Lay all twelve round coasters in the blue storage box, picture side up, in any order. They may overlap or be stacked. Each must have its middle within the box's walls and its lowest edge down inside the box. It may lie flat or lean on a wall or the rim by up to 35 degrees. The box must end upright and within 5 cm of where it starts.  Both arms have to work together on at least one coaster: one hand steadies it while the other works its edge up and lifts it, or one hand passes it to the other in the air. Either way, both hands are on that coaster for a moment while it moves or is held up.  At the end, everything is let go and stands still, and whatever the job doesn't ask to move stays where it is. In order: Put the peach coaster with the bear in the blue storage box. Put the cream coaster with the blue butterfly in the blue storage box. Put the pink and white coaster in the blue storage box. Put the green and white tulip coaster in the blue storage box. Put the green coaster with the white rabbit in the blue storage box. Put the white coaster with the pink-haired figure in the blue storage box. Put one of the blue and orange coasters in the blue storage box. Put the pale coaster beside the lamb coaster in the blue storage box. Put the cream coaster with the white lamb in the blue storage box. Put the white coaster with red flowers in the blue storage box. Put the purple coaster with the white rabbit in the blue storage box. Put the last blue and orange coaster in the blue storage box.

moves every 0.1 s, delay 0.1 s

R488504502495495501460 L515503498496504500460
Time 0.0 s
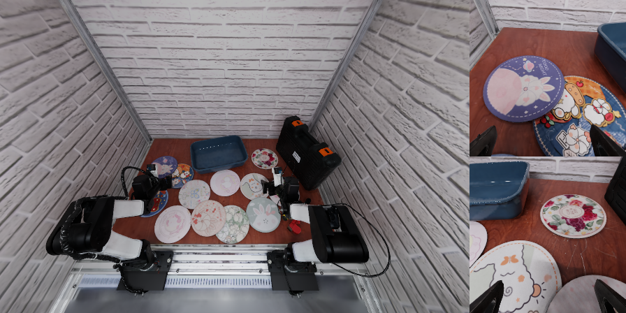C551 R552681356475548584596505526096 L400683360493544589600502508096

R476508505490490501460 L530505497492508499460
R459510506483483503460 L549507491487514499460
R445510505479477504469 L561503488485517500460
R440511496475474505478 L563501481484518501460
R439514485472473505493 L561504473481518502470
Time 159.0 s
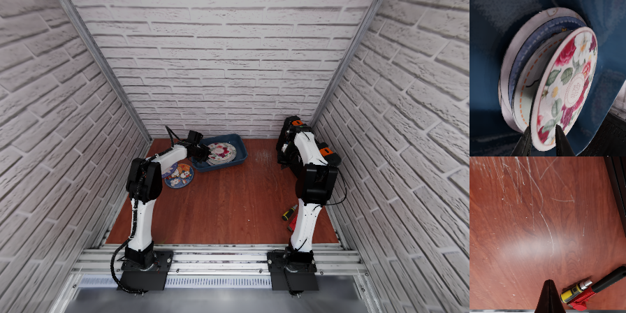C551 R568670366490599495598509481000 L464685396539581544555442560025

L438451516512504517500
L430443525516506520500
L429442526518507522500
L429448522516509525500
L428455518514510526500
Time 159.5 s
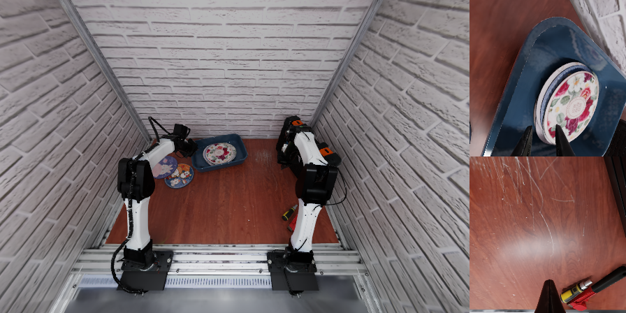C551 R568670366490599495598509481000 L441678402526583549568449552025

L427465517511510527500
L425476517508510527500
L425492515504510528500
L426509513501510528500
L427524508496510527500
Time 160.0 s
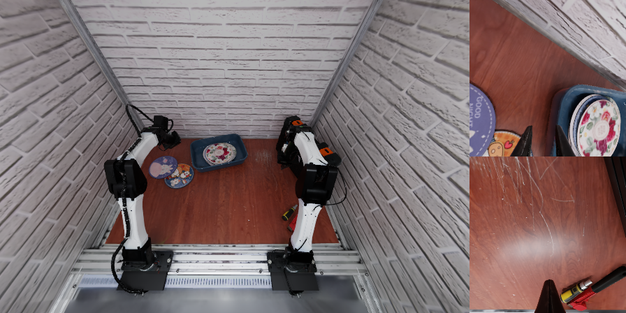C551 R568670366490599495598509481000 L413669410509581557586465537025

L428528505494510526500
L432526506495509524500
L437523505496509523500
L451526506497507518500
L464529508499506515500
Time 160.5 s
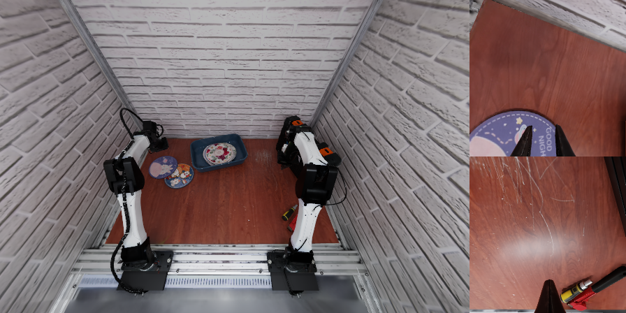C551 R568670366490599495598509481000 L387684411494586550596491528025

L477526511501503511500
L484521511502502508500
L489512509502500506500
L491505506502499504500
L493499504502498504500
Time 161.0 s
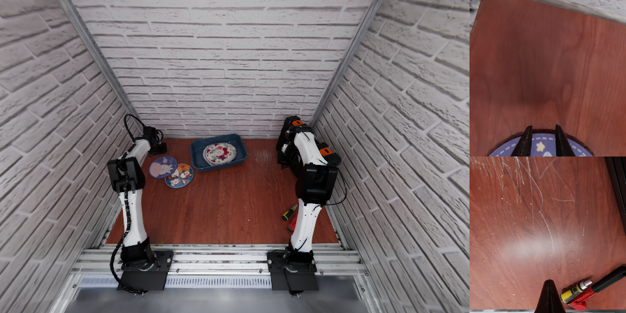C551 R568670365490599495598508481000 L381694413490587549597499522025

L493496503502498503500
L493497502501498503500
L494497502501498503500
L494497502501498502500
L496497502
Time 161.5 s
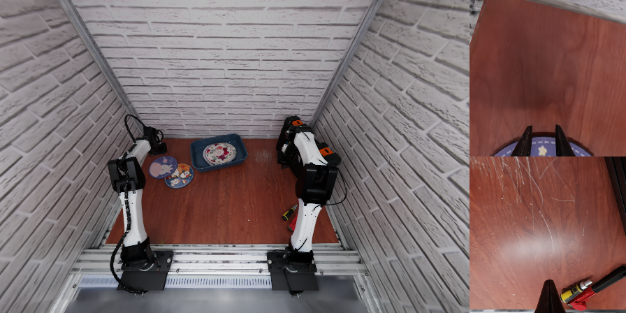C551 R568670365490599495598508481000 L380695413488586550597500523025

L497497501
L498498501
L499498501
L499498501
L499498501
L499498501
L500498501
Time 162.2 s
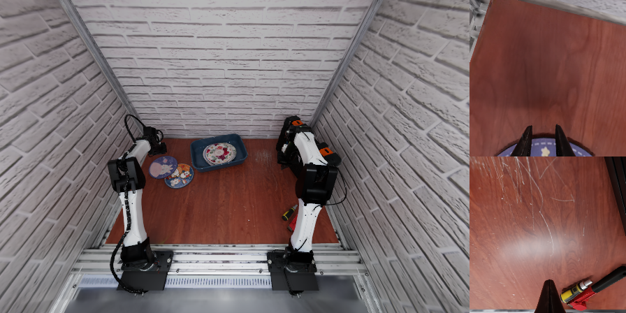C551 R568670365490599495598508481000 L379694414486586550597502524025

L500498501
hold
hold
hold
hold
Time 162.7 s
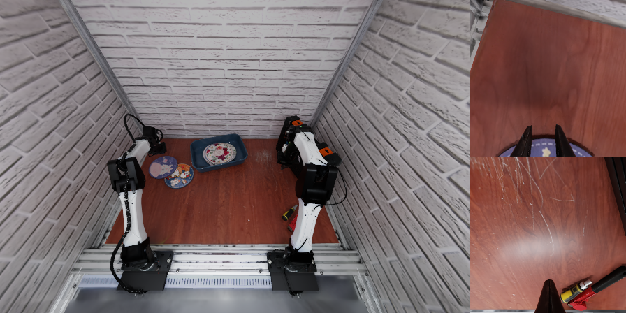C551 R568670365490599495598508481000 L379694414486585550597502524025

hold
R501500500500500500526 L501508499
R500500500500500500526 L501514499
R500500500500500500518 L501519499
L501525498
L502528497
L502528497
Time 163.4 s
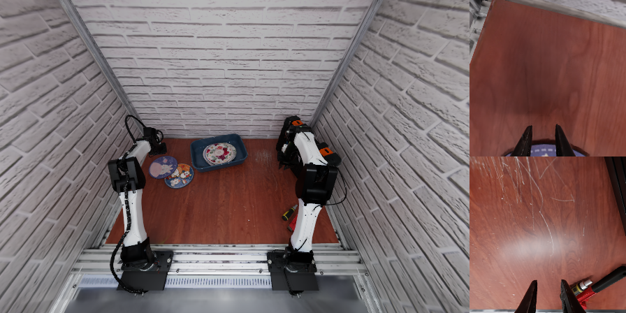C551 R568670365490599495598509481026 L379696415486585551597502524025

L502524497
L501520497
L501515497
L501512497
L501511497
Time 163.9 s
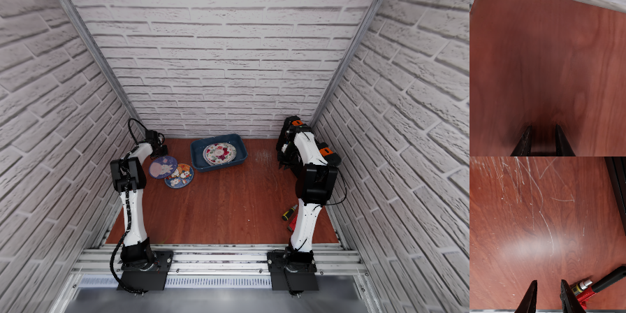C551 R568670365490599495598509481026 L379701415486585551597501524025

L502511496
R490501506503501500500 L503512492
R479501512505502499500 L503511488
R465501518509503499500 L505511482
R453499524512504499500 L507511476496500499500
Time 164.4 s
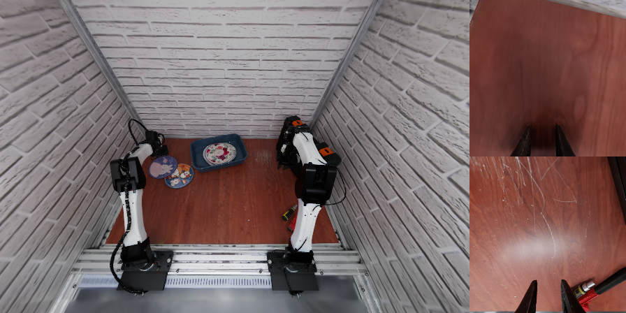C551 R566671367491599496598509480026 L379701416485583554597501524025

R448498525513505500500 L508510470494500499500
R448492526516507500500 L510510466493500499500
R449489525516508501500 L510510463492501498500
R449487523517509502500 L511510462492501498500
R448483521518509504500 L511510462492500498500
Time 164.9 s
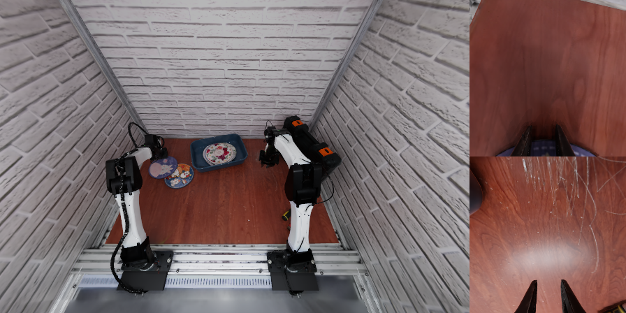C551 R544675373490599507597511479026 L380701410485581557597501524025

R449481519518509505500 L512510462493501499500
R448477518518509506500 L512509462493501499500
R447475517518509507500 L511509462493501499500
R447474514518509508500 L511509463492500499500
R447474511517509509500 L511510462492500498500
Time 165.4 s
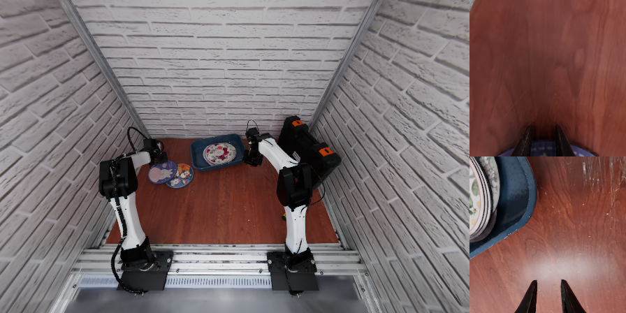C551 R521675375484597520595520476026 L382701401485581556597501524025

R447475510516509510500 L511510462493500499500
R446475509516508511500 L512510461493500499500
R446477507515508511500 L512509461493501499500
R446478505514508512500 L512509462492501499500
R445480504513508513500 L513509462492501499500
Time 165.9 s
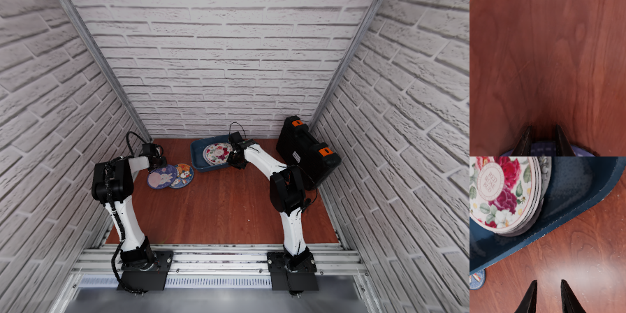C551 R499675373476593529591532474026 L384701392485581556597501525025

R446483503512508513500 L513509462492501499500
R446486500511507513500 L514509462493501499500
R446490498510507513500 L514509463493501499500
R446494495509507514500 L513508466493501499500
R446497493507507514500 L512507469493501499500
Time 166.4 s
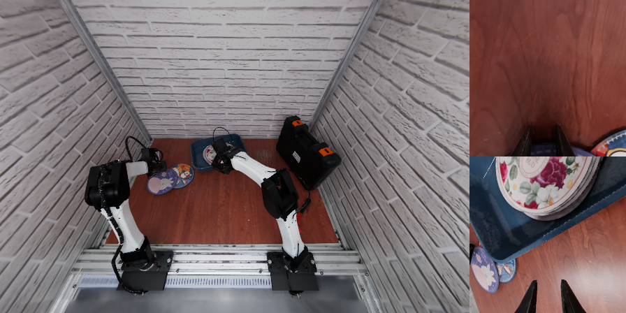C551 R478674368465586536585546473026 L386701384485582556597501525025

R447499491506507514500 L510502474493501499500
R447500490506507514500 L509496478493501499500
R448501487505506514500 L506488483491500498500
R448500484504506515500 L503480486491500497500
R449499482503506515500 L498478490488498496500
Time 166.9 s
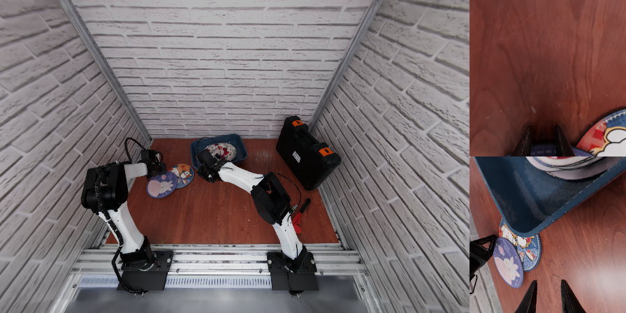C551 R458677358454580538577558472026 L387701379486585551597501525025

R451498481503506516500 L493476493486496494500
R452498479502505516500 L489480491482494492500
R453498478502505516500 L485492483477493489500
R454500480501505515500 L487506469471492486500
R454501482501505515500 L492510460468492484500
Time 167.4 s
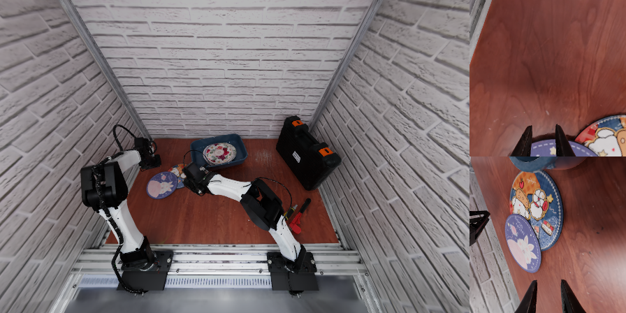C551 R440680345443574536567567469026 L381691382487591539595500532025

R456505490501505513500 L496504456468491484500
R456507498502505512500 L499498456469491484500
R456508510503505510500 L502500456472492485500
R456506518505505510500 L505506456475493486500
R463502520505504509500 L508511460479495488500
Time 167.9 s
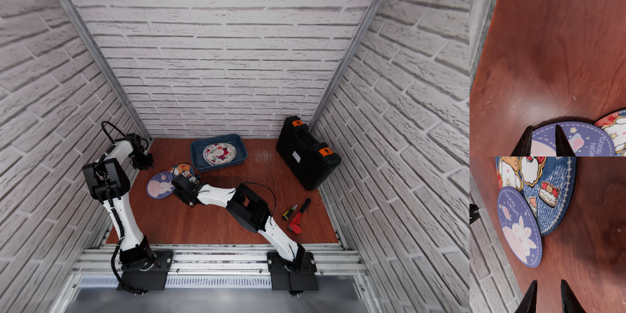C551 R426691339437571533561571465026 L374691375498599511590497543025

R470501518505504507500 L510512468483496490500
R480494513505503506500 L510507479489498493500
R485488510505503505500 L509501486493499495500
R490485507505503505500 L507497490496499496500
R490484508505503505500 L506497491496500496500
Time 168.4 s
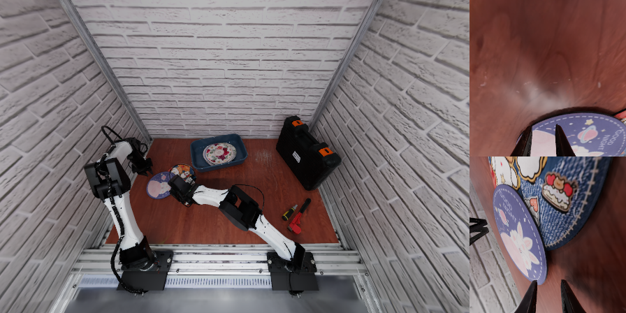C551 R420696342436569534559573464026 L375695368505600498588497547025

R491485507505503505500 L506497492497500497500
R491485507505502504500 L506497492497500497500
R491487506505502504500 L505498493497500497500
R493490505504501503500 L504498494498500498500
R497496503 L502498496
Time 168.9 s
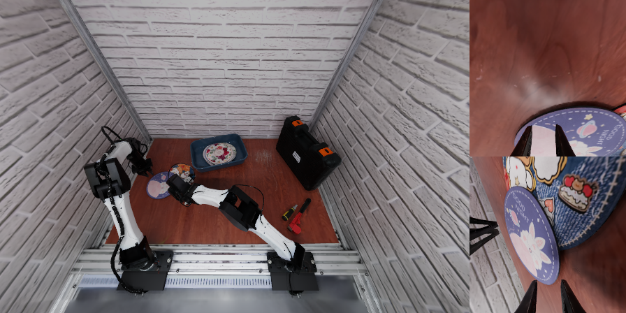C551 R418692343434565538556576466026 L376695367508600495588495548025

hold
R501503500
R501503500
R501502500
hold
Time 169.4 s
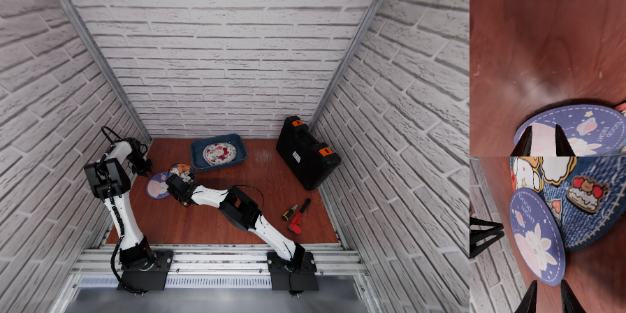C551 R417692344434564539555577466026 L376695366509599494588495548025

hold
hold
R501507500 L501504499500500500475
R501514500 L501509499500500500475
R501519500 L500512500501500501490
R502523499 L499511503
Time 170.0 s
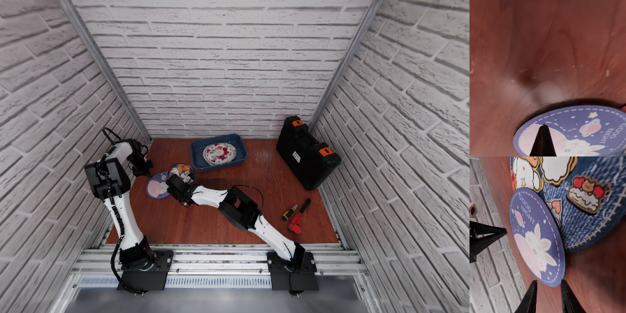C551 R417693344434564539554577467026 L377697364509599493588495548000

R503523498 L498509505
R504522498 L498507506503500501500
R504517499 L498509504
R503514499 L499510503
R504512498 L499513502
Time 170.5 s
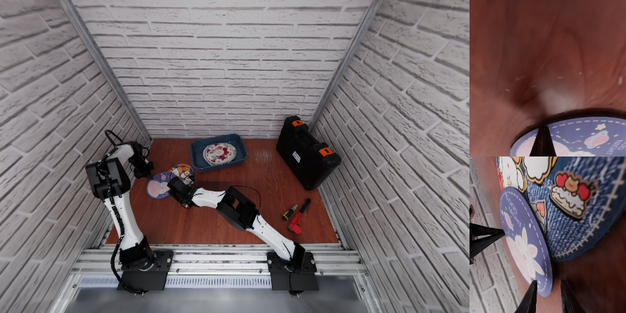C551 R416698344433563540554578467026 L377700364509599493588495548000

R505512498 L499517501
R505512498 L499519501
R506512498 L499521500
R504512499 L499520500
R502512499498500498500 L500520499
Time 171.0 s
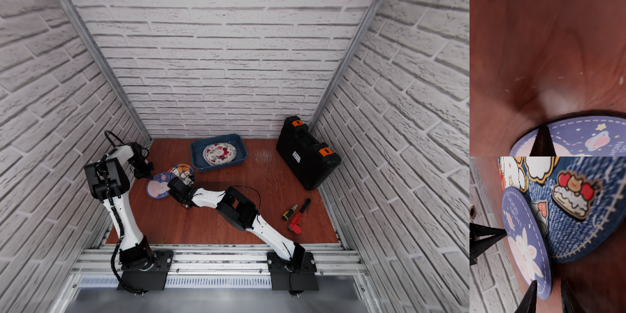C551 R416698344433562540553578468026 L377701364509600496587494548000

R500512501498500497500 L500520499
R498511502498500497500 L500520499
R496511503497500497500 L500520499
R496511503497500496500 L500520499
R495510504497500496500 L500520499
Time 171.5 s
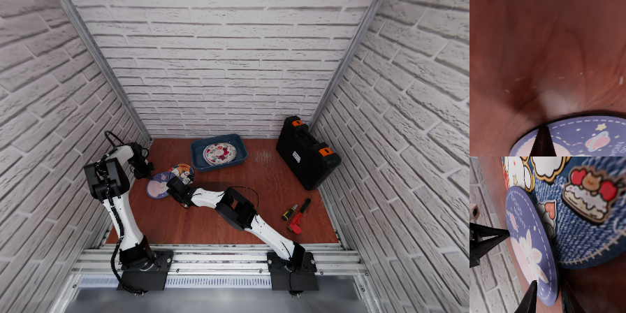C551 R413698346431560541552580469026 L377701364509600496587494548000

R495509505497500495500 L500520499
R494508505497500495500 L500520499
R494507505497500495500 L500520499
R498501503497500497500 L500513500
R502494501498500498500 L500506500
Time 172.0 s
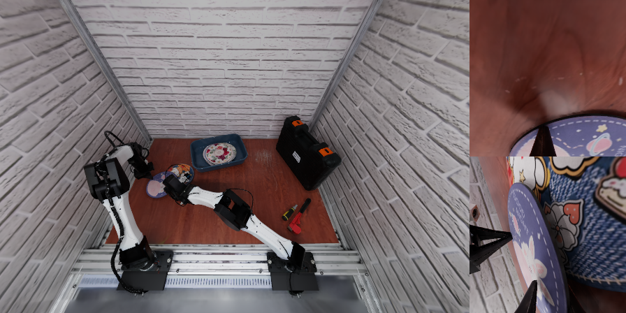C551 R408698348432561540552579468026 L377701364509600496587494548000

R502485501501500502500 L499505501
R501476502502500505500 L499503503
R499467503504500508500 L499502503
R497458504506500510500 L499503502
R497459504505500509500 L500505501
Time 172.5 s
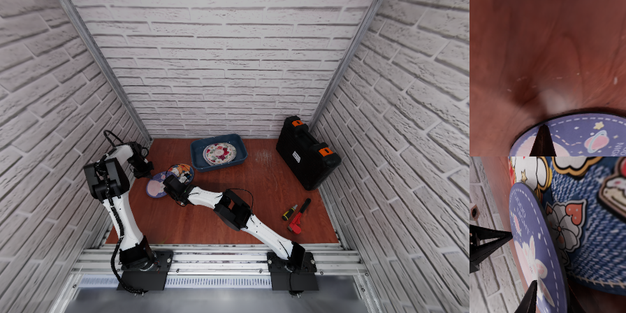C551 R408698348431559541551580469026 L376700365509600496587494548000

R496459505504500508500 L500506501
R496459505504500508500 L499506502
R496459505503500507500 L499506502
R496460505503500507500 L499506502
R496459505503500507500 L500506501
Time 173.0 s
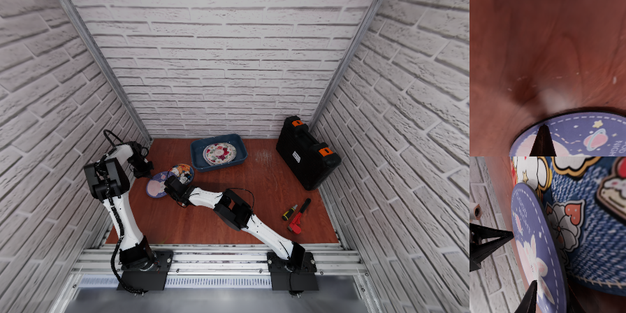C551 R408697348429557542549582470026 L376700365509600496587494548000

R496462503503500506500 L500504500
R496471502502500505500 L500502501
R498486501 L500503500
L501503499
R500509499 L501503498
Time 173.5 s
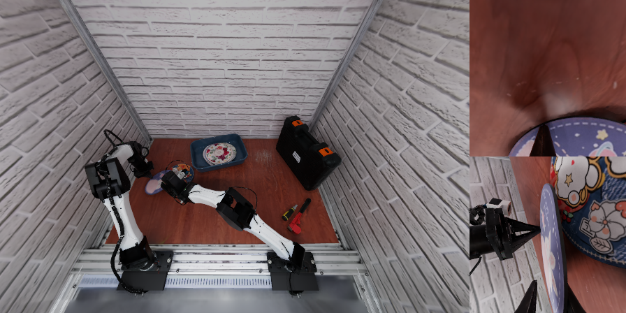C551 R407685349426551544543586473026 L376700366509600496587494548000

R500509498 L500503498
R500509499 L500503498
R501509500 L500503498
R501509500 L500503499
R501509499 L500503498
R501508499 L500503498
R501508499 L500503499
R501508500 L501503499
R499501500500500500475 L500500499
R497493501501500502475 L500498499
R496490501502500503490 L498493500
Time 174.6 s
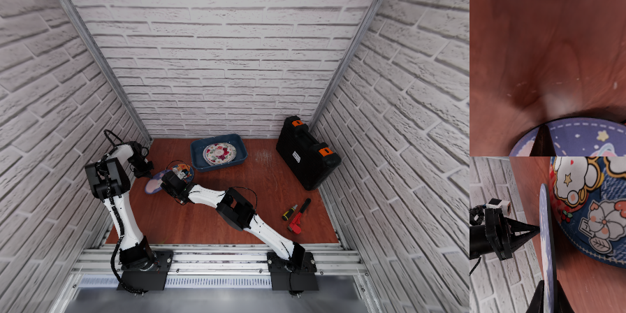C551 R406684350425549544541587474007 L376700366509600496587494548000

R500496499501500500500 L497487500
R503493498 L493477503
R505490498501500501500 L490467506
R510479498 L490458509501498501500
R516468498 L492452508502495501500
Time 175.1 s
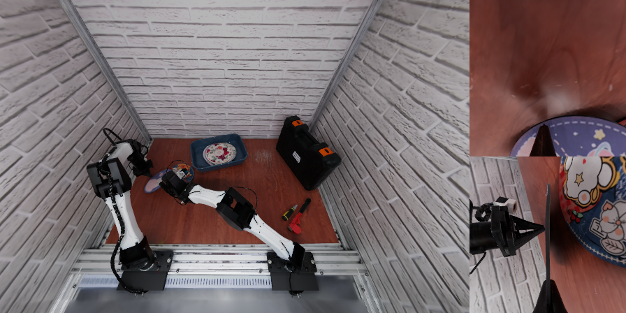C551 R406683350424546545539589475002 L374697367509599494587495548000

R523452504501500500499 L497462502501495501500
R528437511 L501473498500495500500
R536426526504502502499 L502484495499496500500
R542420536505502503499 L501486498
R548423539505503502499 L501483502502496501500
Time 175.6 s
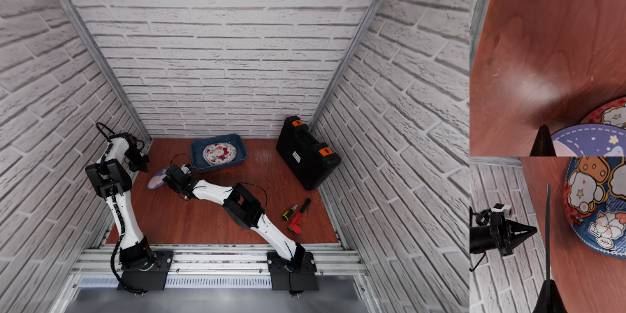C551 R415672353425548545540588473002 L373690369509599494586495551000

R551431535505502501499 L503480504503495501500
R553438529504501499499 L507474506503492502500
R553441523504500499499 L510470508504489502500
R555442520504499499499 L515468509505486502500
R557443518504499499499 L519468508504484502500
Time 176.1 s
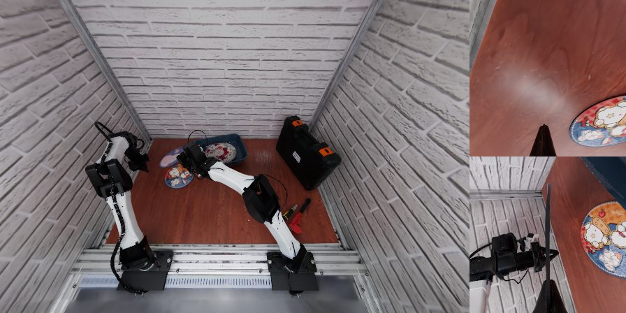C551 R435651370427545552537589474002 L375688369509599494582496558000

R558452519503500498499 L520467508505482502500
R558462519503500498499 L521465509505481502500
R557483521500500496499 L521467511506480502500
R557500523499500495499 L521468512506479502500
R557512525497500495499 L520473513506479502500
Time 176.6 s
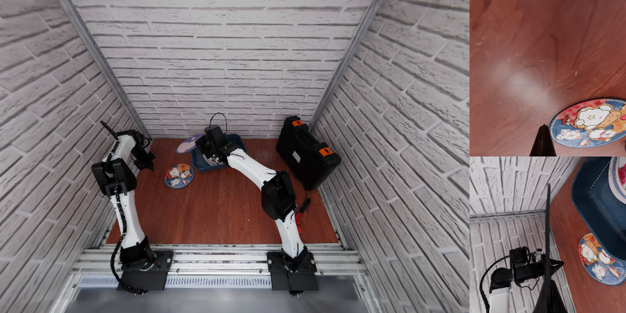C551 R457640382431546556537589472002 L382687370509599492569500572000

R558518525496499495499 L520477514506479501500
R556517523497499496499 L519484515506480501500
R554520522497499496499 L519490516505481501500
R544529519496498497499 L518498515504482500500
R535536517496498497499 L517505513503483500500
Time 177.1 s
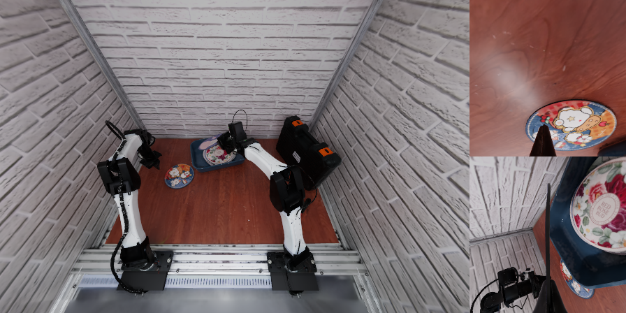C551 R482649396437554556540584464002 L389687373507599493552502585000

R515545516496497498499 L515511511502486499500
R500551515497497498499 L513514509502487499500
R489543514500496499499 L511511509503490499500
R486530513503497500499 L509506509503492499500
R487506510505497502499 L506498509504495499500
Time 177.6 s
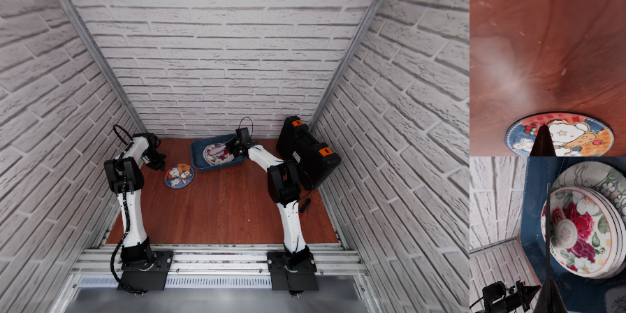C551 R490669402439560552542580457002 L394695375508599491540505592000

R491499505504498501499 L505493508504496499500
R493498501502498500499 L505490507504498499500
R493497500 L505489506504498499500
R493498500 L505489505504499499500
R494498500 L505489505503499499500
